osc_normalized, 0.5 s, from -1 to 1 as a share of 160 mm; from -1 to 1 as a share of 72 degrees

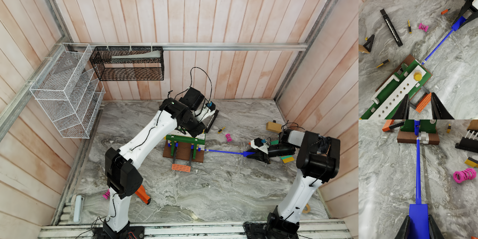R 338 -290 37, 17 82 -55, 98 -17 5, 23. L 357 -24 228, 28 -42 -86, -83 -55 -1, 29. Camera -123 71 887, 63 -2 -78, -2 -100 0

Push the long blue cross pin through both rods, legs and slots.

[-0.001, 0.011, -0.004, 0.000, 0.001, 0.000, 1.00, -0.002, 0.001, 0.000, 0.000, 0.000, 0.000, 0.38]
